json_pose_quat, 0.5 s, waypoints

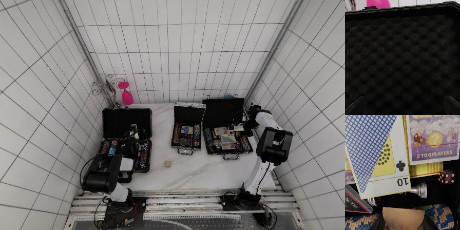R 393 -400 68, 12 16 -98, 99 -6 12, 44. L 392 293 116, 97 10 -22, 8 -99 -8, 93. Camera -117 56 888, 64 0 -77, -2 -100 -1
{"right": {"position": [0.393, -0.400, 0.068], "rotation": [0.016, -0.720, -0.686, -0.102], "gripper": 0.044}, "left": {"position": [0.392, 0.293, 0.116], "rotation": [0.056, -0.781, -0.008, -0.622], "gripper": 0.093}}

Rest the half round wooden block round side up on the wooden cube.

{"right": {"position": [0.321, -0.212, 0.120], "rotation": [-0.048, -0.650, -0.756, -0.070], "gripper": 0.040}}
